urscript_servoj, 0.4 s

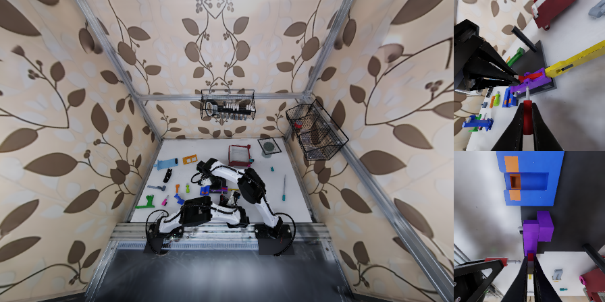R joints 54 125 104 -76 4 -34, 240 9 69, -1 -13 -99, 100 -3 0, 8. L joints -86 135 89 -82 -64 -81, 179 -17 54, 88 33 -35, -2 -71 -71, 12. Camera -140 -64 896, 64 2 -77, 1 -100 -2
servoj([0.9475, 2.1855, 1.8186, -1.3224, 0.0724, -0.5858]) # right
rq_move(235) # right
servoj([-1.5091, 2.3644, 1.5595, -1.4228, -1.1255, -1.4088]) # left
rq_move(222) # left

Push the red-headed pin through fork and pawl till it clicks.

rq_move(255) # right
servoj([-1.4993, 2.3641, 1.5622, -1.4180, -1.1307, -1.3951]) # left
rq_move(255) # left
